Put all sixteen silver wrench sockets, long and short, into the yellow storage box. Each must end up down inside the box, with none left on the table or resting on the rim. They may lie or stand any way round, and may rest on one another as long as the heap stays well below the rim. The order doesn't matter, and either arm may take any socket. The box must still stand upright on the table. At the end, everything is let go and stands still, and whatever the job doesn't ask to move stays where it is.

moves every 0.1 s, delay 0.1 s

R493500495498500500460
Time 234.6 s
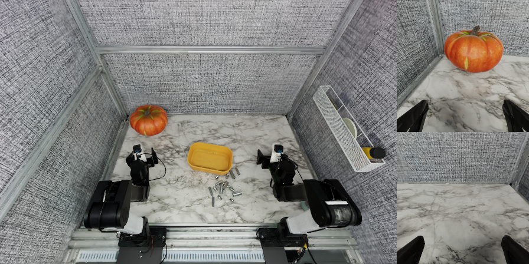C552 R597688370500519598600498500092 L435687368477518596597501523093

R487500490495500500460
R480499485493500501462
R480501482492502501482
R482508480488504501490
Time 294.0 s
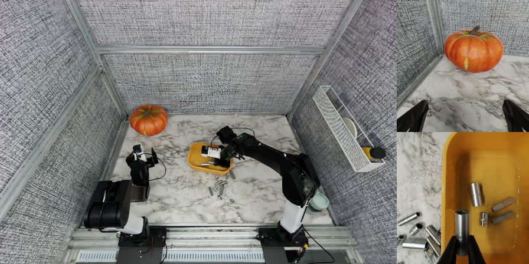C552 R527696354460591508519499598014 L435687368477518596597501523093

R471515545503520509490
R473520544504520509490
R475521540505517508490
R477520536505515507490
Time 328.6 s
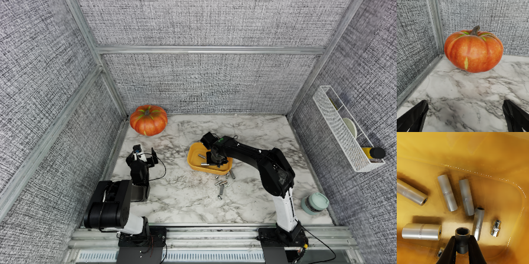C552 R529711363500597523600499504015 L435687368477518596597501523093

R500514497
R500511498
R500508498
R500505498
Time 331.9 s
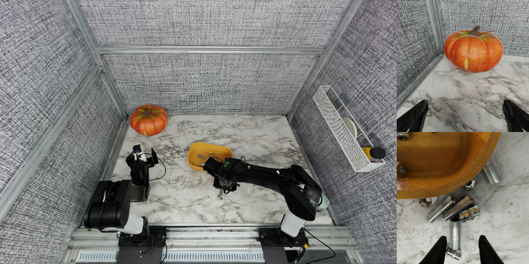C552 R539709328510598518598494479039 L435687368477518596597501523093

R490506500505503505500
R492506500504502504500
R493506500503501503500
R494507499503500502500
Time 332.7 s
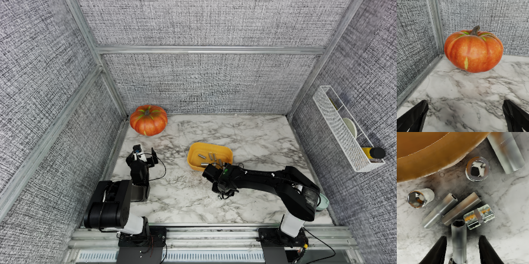C552 R537715327507598521597499475039 L435687368477518596597501523093

R497503499
R497500500
R497499500
R497499500
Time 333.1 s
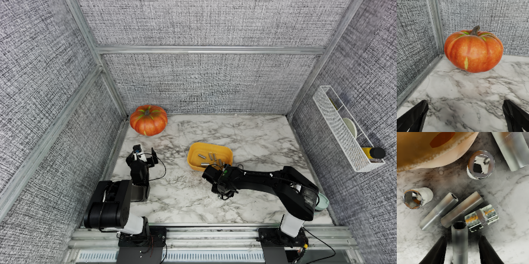C552 R537716326506597522597499475039 L435687368477518596597501523093

R498499500
R498499500
hold
hold
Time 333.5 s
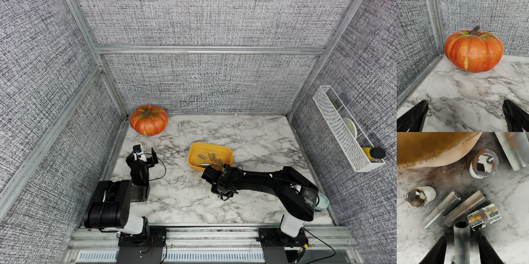C552 R536716326506597523597500475039 L435687368477518596597501523093

hold
hold
R500499500500500500462
R500499500500500500462
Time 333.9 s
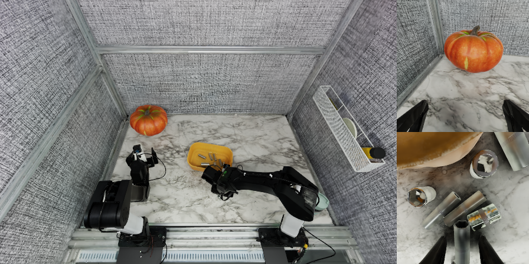C552 R536716326506597523597500476018 L435687368477518596597501523093

R500499500500500500483
R500499500500500500485
R500499500500500500485
R500499500500500500485
R500491500
R500482500
R499466502502499500490
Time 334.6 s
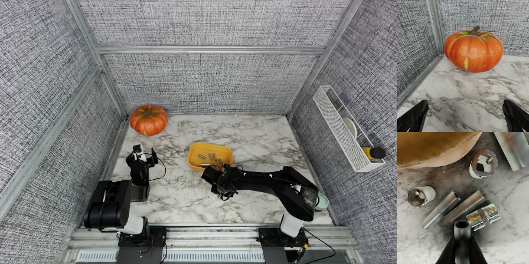C552 R537716326507597522597499476016 L435687368477518596597501523093

R496452505504497501490
R494445513507495501490
R494445519508494500490
R495455527508493498490
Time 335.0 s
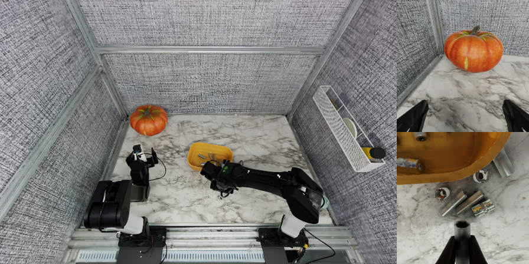C552 R534705328505596526597501477016 L435687368477518596597501523093

R496464533507493497490
R500477526505494497490
R499486531505494496490
R497492535505493496490
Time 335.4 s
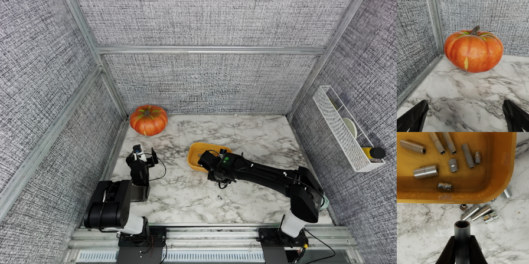C552 R531694336503594533598503482016 L435687368477518596597501523093

R494492536506493497490
R491493542507493498490
R488495545509492499490
R485497548509492500490
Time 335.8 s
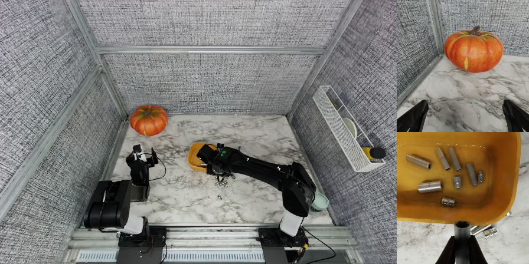C552 R530694345506593536599499488016 L435687368477518596597501523093

R485503549510492500490
R485506550510492501490
R485507548510493501490
R486511545510493501490
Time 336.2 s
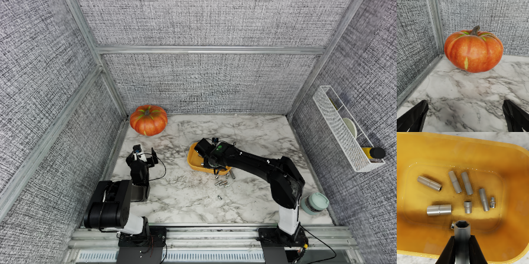C552 R526698357505591542600497494016 L435687368477518596597501523093

R486511540510494502490
R488511534509494502490
R489508530508495503490
R492503525507497503490
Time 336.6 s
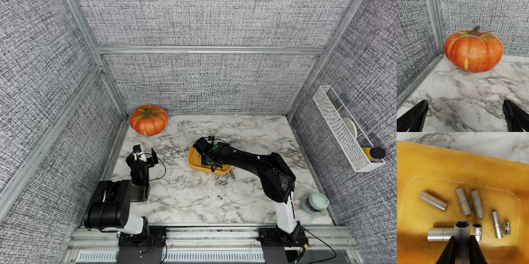C552 R523705365504589546600496499016 L435687368477518596597501523093

R494503520506498503490
R496504516505499502490
R498506514504499502490
R500509512503499501490
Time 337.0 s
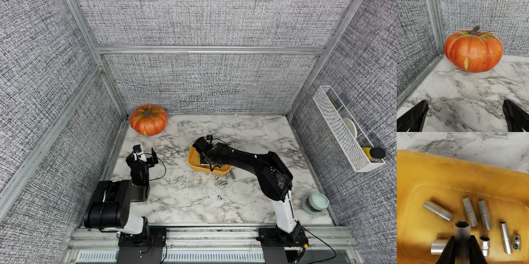C552 R521707368501587549600498501016 L435687368477518596597501523093

R501510510
R501510510
R501510510
R501507510
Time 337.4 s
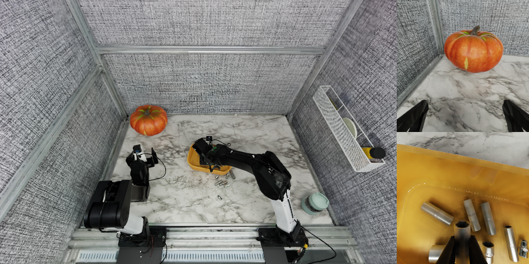C552 R521709369501587550600498501016 L435687368477518596597501523093

R502504509
R503502508
R503501508
R503501508
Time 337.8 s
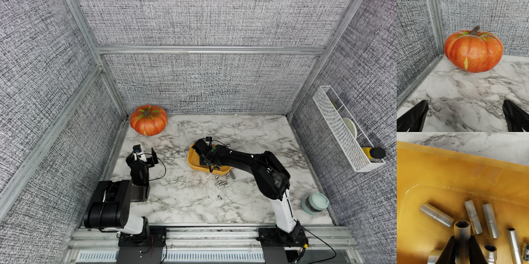C552 R521711369501587550600498502016 L435687368477518596597501523093

R502501508
R502500507
R501500504
hold
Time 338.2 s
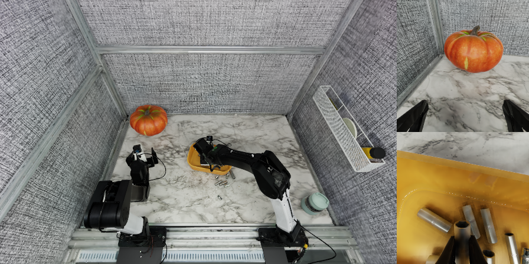C552 R522710371500586551600499501016 L435687368477518596597501523093

hold
hold
hold
R499491500500500500520
R499482500500499500520
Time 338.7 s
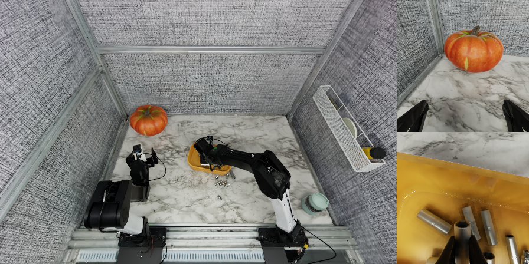C552 R521711371500586552600499502017 L435687368477518596597501523093

R500467497498496499517
R500451494497493499500
R502444481496490500500
R506441467495487501500
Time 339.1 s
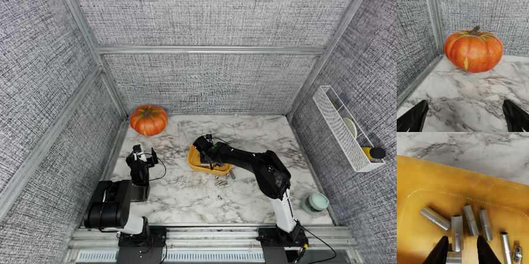C552 R522706371501587550600496505035 L435687368477518596597501523093

R508450455493486501500
R510464449492485499500
R506481454492487498500
R505491451491486498500
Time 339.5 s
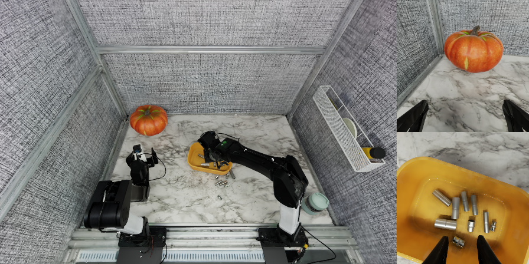C552 R525692361495588546598496517035 L435687368477518596597501523093

R506493450491486499500
R506491455492488500500
R504489455493487501500
R503491453493486501500
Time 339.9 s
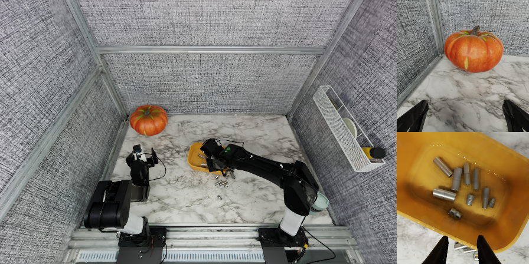C552 R528693350494591540596494527035 L435687368477518596597501523093

R504494458493488500500
R504498456493487500500
R505501455493487501500
R504501461494489501500
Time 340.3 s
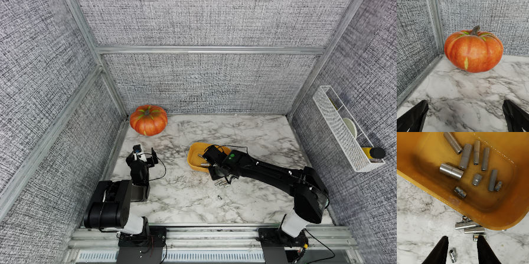C552 R530694339492594534592494538035 L435687368477518596597501523093

R502503462494488502500
R501506463494488502500
R503516459493487502500
R501520460493487502500
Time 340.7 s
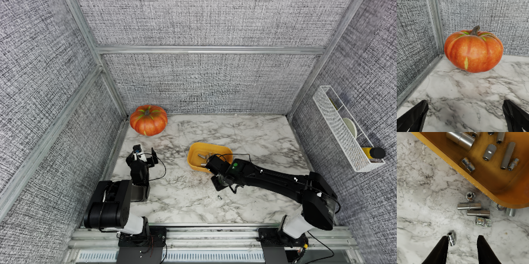C552 R533699328492596528587494548035 L435687368477518596597501523093

R497511473495490504500
R495511480496491504500
R493511485497492505500
R494514485497492505500
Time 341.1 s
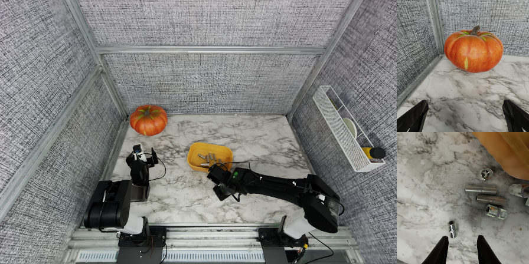C552 R535706321491597522583495556035 L435687368477518596597501523093

R494512486497493504500
R492509489497495504500
R491508491497496504500
R493509492497497503500
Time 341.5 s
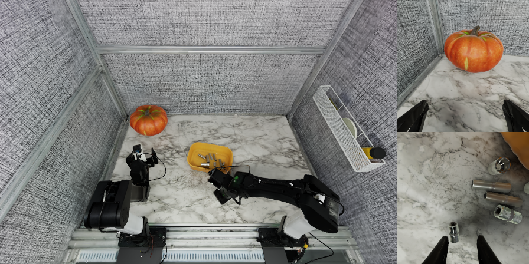C552 R534711319488597521580497560035 L435687368477518596597501523093

R496510491497497502500
R496509491497497502500
R496509492497497502500
R495509492497497501500
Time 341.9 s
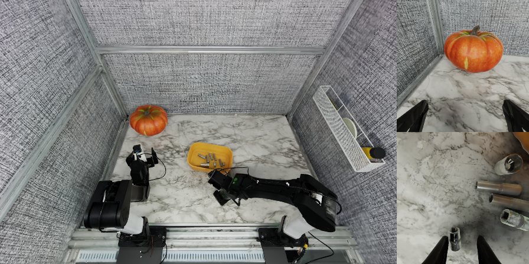C552 R534714319488597521580497560035 L435687368477518596597501523093

R496507492497498501500
R496503492497498501500
R497501492497498502500
R497500491497498501500
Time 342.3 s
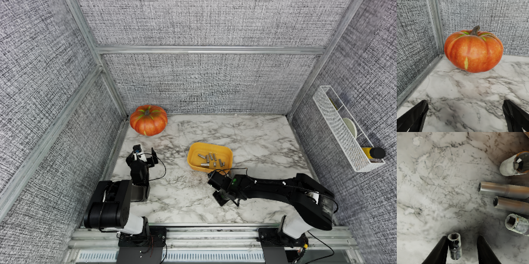C552 R534716319487597521579497561035 L435687368477518596597501523093

R498500491497498501500
R498500491497498501500
R499500492497498501500
R500499494
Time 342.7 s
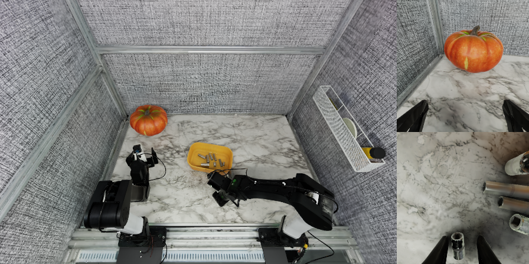C552 R533716318486597519579499562035 L435687368477518596597501523093

R500498497
R500498498
R501498499
R500498499
R500498500
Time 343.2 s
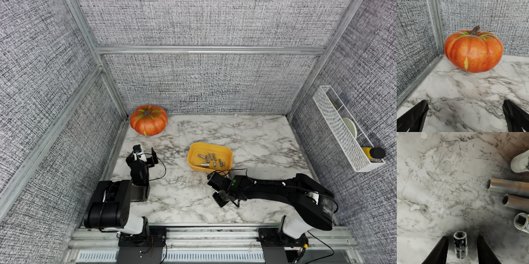C552 R533717317486597518578500562035 L435687368477518596597501523093

R500498500
R500498501
R500498501
hold
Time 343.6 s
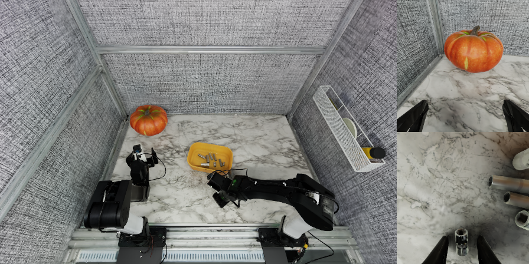C552 R534716316486598517578500562035 L435687368477518596597501523093

hold
hold
hold
R500500501501501500465
R500500501501501500465
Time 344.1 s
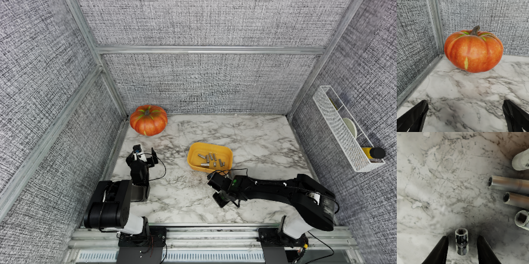C552 R533716316486597517578500562025 L435687368477518596597501523093

R500500501501501500486
R500500501501501500489
R500500501501501500489
R500500501501500500489
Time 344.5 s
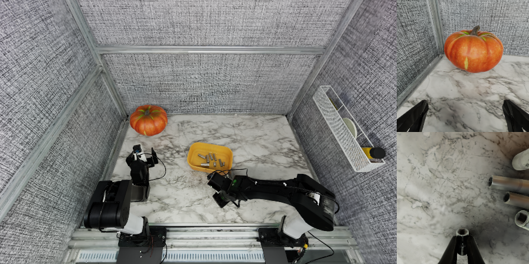C552 R533716316486597517578500563013 L435687368477518596597501523093

R498491504
R497482507
R491471516501496502490
R485462527502493504490
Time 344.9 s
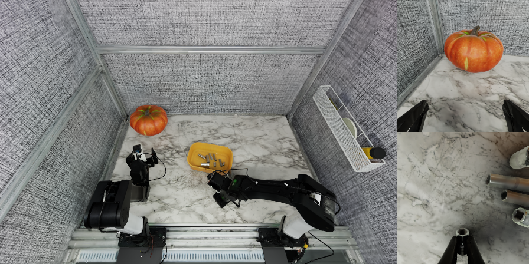C552 R533713317486597518577499563013 L435687368477518596597501523093

R483460534503488505490
R485464536502486505490
R485471534501483504490
R484477533501482504490
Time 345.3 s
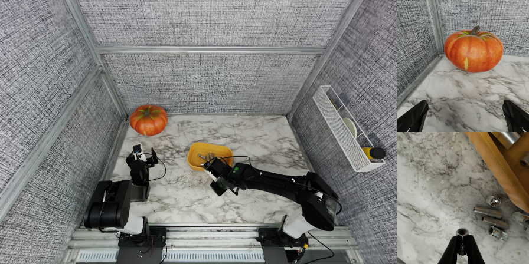C552 R528700329477595522572501570013 L435687368477518596597501523093

R488489522499485502490
R487494523499485502490
R485493527499484502490
R480492536501483504490
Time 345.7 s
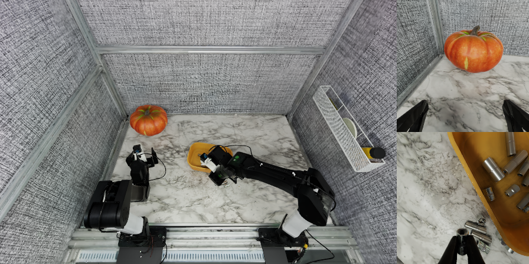C552 R524695337472594521562501578013 L435687368477518596597501523093

R478492540502482506490
R478498538501481506490
R476502538501481506490
R475508537501481506490
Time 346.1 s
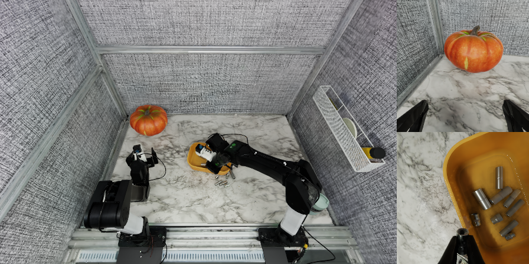C552 R518693351465591520550501587013 L435687368477518596597501523093

R475513536501481507490
R474520534501481507490
R474526534502481508490
R479520525502486507490
